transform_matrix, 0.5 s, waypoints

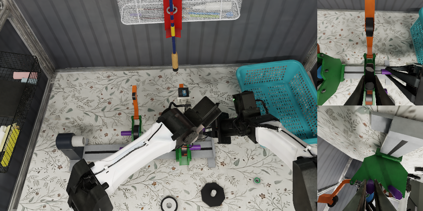R 379 -96 116, 20 76 -61, -94 -2 -34, 17. L 372 -31 181, 56 2 -83, 2 -100 -1, 18. Camera -16 -7 924, 53 7 -85, 2 -100 -7
right matrix: 0.275 -0.940 0.203 0.379 -0.646 -0.024 0.763 -0.096 -0.712 -0.341 -0.613 0.116; gripper: 0.017
left matrix: 0.826 0.022 0.563 0.372 0.014 -1.000 0.019 -0.031 0.563 -0.008 -0.826 0.181; gripper: 0.018

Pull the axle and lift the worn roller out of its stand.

right matrix: 0.271 -0.943 0.192 0.377 -0.637 -0.025 0.771 -0.094 -0.722 -0.331 -0.607 0.106; gripper: 0.042
left matrix: 0.827 0.023 0.562 0.373 0.016 -1.000 0.017 -0.033 0.562 -0.005 -0.827 0.198; gripper: 0.013
